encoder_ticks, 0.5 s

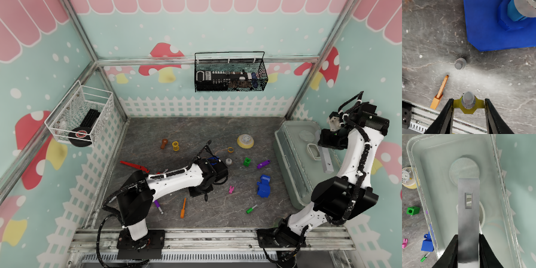R joints -34 97 112 -83 -9 -18, 314 -485 281, 38 -9 -92, -24 -97 0, 24. L joints -60 102 77 -69 -12 -76, 187 61 89, 15 16 -98, 30 -95 -11, 37. Camera -115 47 883, 63 -1 -78, -1 -100 0
1660,3152,3319,1099,1951,1840,24,1368,3205,2924,1262,1912,1187,37

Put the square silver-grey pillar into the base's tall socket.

1661,3148,3317,1098,1949,1841,11,1371,3361,3107,1208,2142,1299,25
